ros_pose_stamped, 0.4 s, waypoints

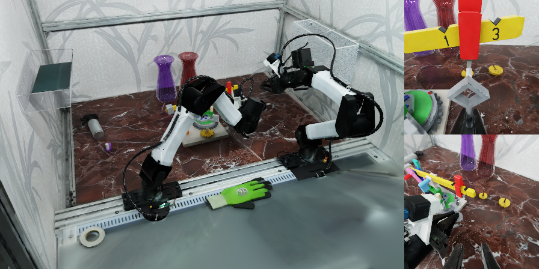R 245 -224 220, 71 53 -47, 60 -80 0, 21. L 304 -115 96, 98 -1 -17, 0 -100 2, 8. Camera -805 397 861, 76 -26 -60, -32 -95 0
right_pose: {position: {x: 0.2453, y: -0.2240, z: 0.2198}, orientation: {x: -0.813, y: -0.268, z: -0.490, w: 0.164}}
right_gripper: {position: 0.0209}
left_pose: {position: {x: 0.3036, y: -0.1146, z: 0.0956}, orientation: {x: 0.766, y: 0.006, z: 0.642, w: 0.009}}
left_gripper: {position: 0.0082}

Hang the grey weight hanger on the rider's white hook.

right_pose: {position: {x: 0.2455, y: -0.2235, z: 0.2192}, orientation: {x: -0.816, y: -0.269, z: -0.486, w: 0.162}}
right_gripper: {position: 0.0221}
left_pose: {position: {x: 0.3064, y: -0.1151, z: 0.0960}, orientation: {x: 0.765, y: 0.005, z: 0.644, w: 0.006}}
left_gripper: {position: 0.0000}
